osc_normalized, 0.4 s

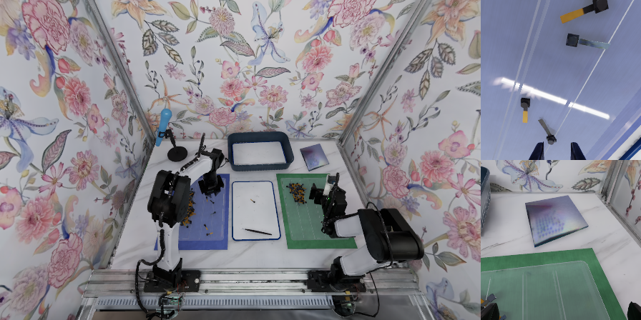R 364 -334 89, 93 -22 -30, -20 -98 9, 94. L 347 184 46, -5 0 -100, 38 -93 -2, 20. Camera -138 65 873, 64 -1 -76, 0 -100 1

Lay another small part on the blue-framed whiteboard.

[0.000, 0.000, 0.000, 0.000, 0.000, 0.000, -1.00, 0.004, 0.075, -0.047, 0.001, -0.002, -0.086, 0.55]
